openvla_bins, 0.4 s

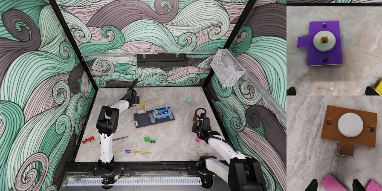R 418 242 892, 22 6 97, 95 21 -22, 46. L -98 34 1063, 4 -8 100, 100 -3 -4, 92. Camera 905, -2 -64 -77

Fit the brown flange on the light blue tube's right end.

135 134 129 137 139 141 123 128 129 129 127 127 127 247
